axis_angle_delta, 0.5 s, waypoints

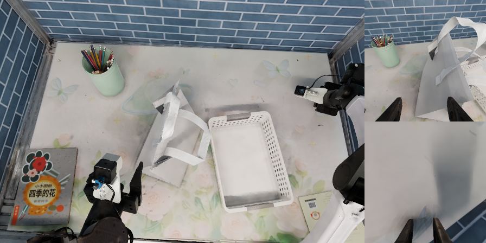R 548 -491 20, 42 -11 -90, 87 -22 43, 26. L 228 124 271, 91 -15 -38, -16 -99 1, 58. Camera 147 -1 796, 34 1 -94, 6 -100 1

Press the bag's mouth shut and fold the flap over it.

right position: -1.3 0.2 2.7; rotation: 0.18 -0.77 -0.62 0.8; gripper: 2.6
left position: 0.4 -4.5 -0.4; rotation: 0.02 -0.32 -0.95 1.4; gripper: 5.8
